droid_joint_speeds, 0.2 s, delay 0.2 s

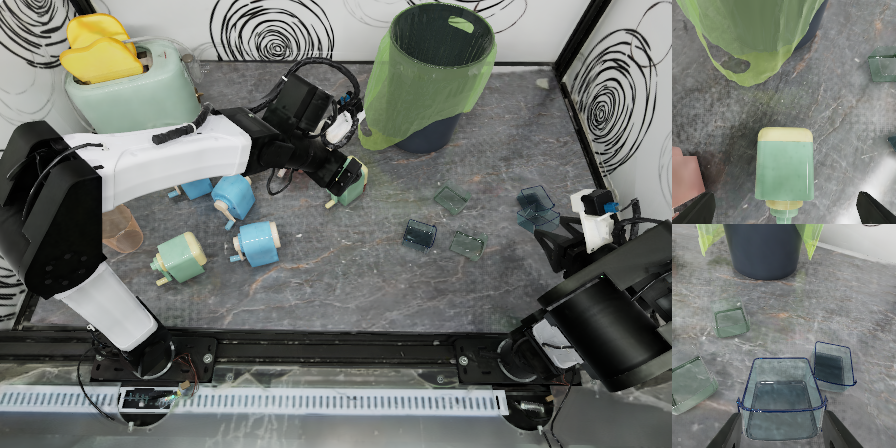R joints -63 68 27 -42 -63 -86, 206 -380 94, 81 36 -46, 43 -90 5, 53. L joints -41 96 66 -20 4 3, 329 -3 125, 44 -47 -76, -73 -68 1, 92. Camera -129 -1 703, 49 0 -87, 1 -100 0

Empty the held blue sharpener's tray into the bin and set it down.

[-0.01, 0.09, -0.06, 0.12, -0.01, -0.02, 0.46, 0.00, 0.00, 0.00, 0.00, 0.00, 0.00, 0.00]
